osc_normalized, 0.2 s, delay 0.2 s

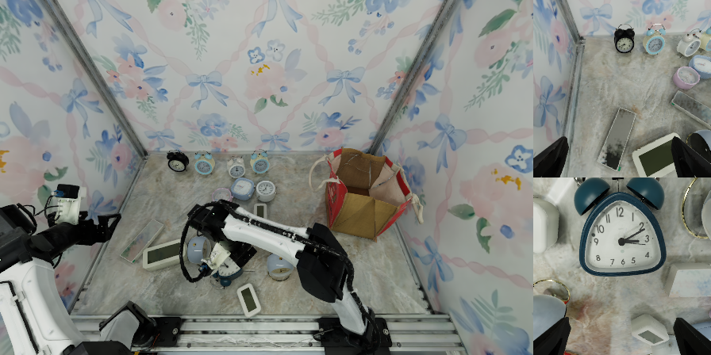R 213 45 105, 11 -8 -99, 68 73 2, 91. L 244 410 262, 80 -6 -59, -7 -100 0, 91. Camera -46 -48 796, 63 0 -78, 0 -100 0

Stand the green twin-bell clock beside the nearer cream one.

[-0.002, 0.004, -0.026, 0.000, 0.000, 0.000, -1.00, 0.000, 0.000, 0.000, 0.000, 0.000, 0.000, -1.00]
